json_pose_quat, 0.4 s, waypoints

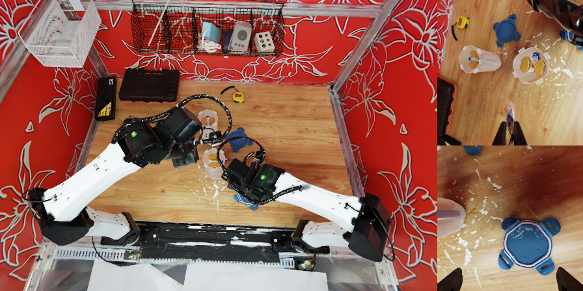R 172 -107 106, 36 4 -93, -26 -96 -14, 93. L 222 75 281, 46 -26 -85, -88 -27 -40, 6. Camera -112 -10 908, 48 1 -88, 4 -100 1
{"right": {"position": [0.172, -0.107, 0.106], "rotation": [0.047, -0.973, 0.140, -0.177], "gripper": 0.093}, "left": {"position": [0.222, 0.075, 0.281], "rotation": [0.044, -0.749, 0.602, -0.275], "gripper": 0.006}}

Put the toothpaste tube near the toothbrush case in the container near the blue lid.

{"right": {"position": [0.169, -0.120, 0.045], "rotation": [-0.038, -0.960, 0.171, -0.220]}, "left": {"position": [0.243, 0.052, 0.268], "rotation": [-0.070, -0.839, 0.496, -0.214], "gripper": 0.000}}
